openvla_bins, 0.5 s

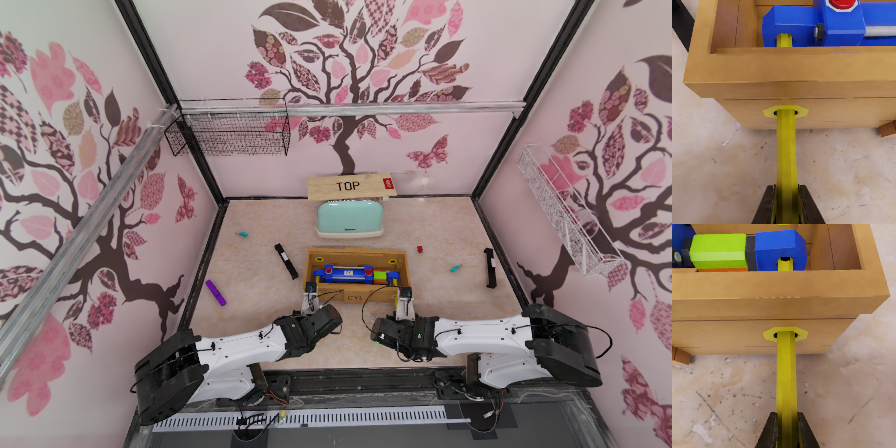R 195 280 840, 4 -11 99, 100 4 -4, 12. L -69 271 850, 4 -9 100, 100 3 -4, 12. Camera 888, -1 -64 -77

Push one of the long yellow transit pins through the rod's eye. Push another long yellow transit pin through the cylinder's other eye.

127 127 129 128 128 129 75 127 127 128 129 126 131 75
